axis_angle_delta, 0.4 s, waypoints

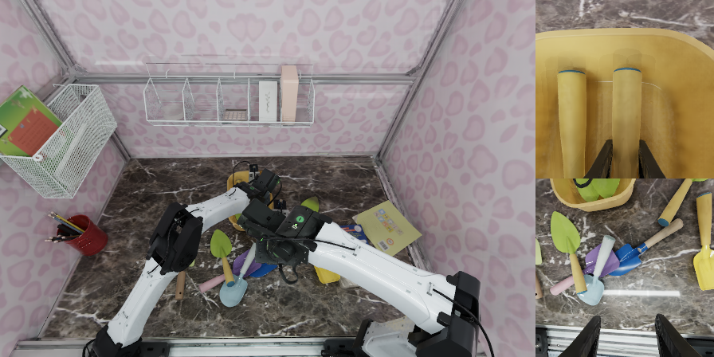R 206 -76 201, 30 11 -95, -4 -99 -12, 50. L 515 -10 27, 66 12 -75, 11 -99 -5, 21. Camera -45 -59 803, 64 -1 -77, -1 -100 0

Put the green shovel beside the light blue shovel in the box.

right position: 0.1 0.0 0.0; rotation: -0.73 -0.69 0.01 0.5; gripper: 5.1
left position: 0.2 0.0 0.0; rotation: -0.63 -0.76 0.15 0.3; gripper: 4.0
